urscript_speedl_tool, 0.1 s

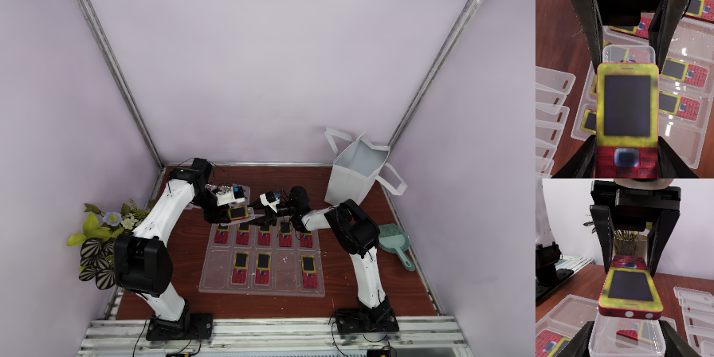R -43 735 450, -97 -1 -23, -23 -4 97, 54. L -124 709 435, 48 87 8, 21 -3 -98, 52. Camera 903, 2 76 65, 100 -3 0

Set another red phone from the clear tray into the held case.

speedl(in_tool([0.007, 0.000, 0.028, 0.00, 0.00, 0.00]), a=5) # right
rq_move(219) # right
speedl(in_tool([0.000, 0.000, 0.000, 0.00, 0.00, 0.00]), a=5) # left
rq_move(225) # left
